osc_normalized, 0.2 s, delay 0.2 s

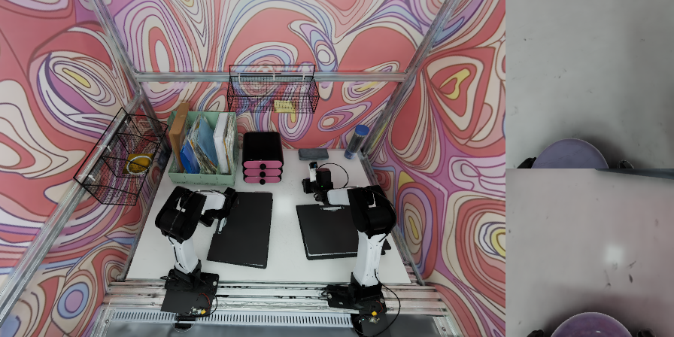R 504 -173 13, 75 20 -63, 25 -97 0, 51. L 270 343 15, 15 73 -67, 98 -21 -1, 45. Camera -143 38 891, 63 8 -77, 9 -100 -2

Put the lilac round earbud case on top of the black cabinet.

[0.001, 0.010, 0.165, 0.002, -0.010, 0.003, 0.05, 0.004, -0.012, 0.144, 0.004, 0.009, -0.019, 0.18]
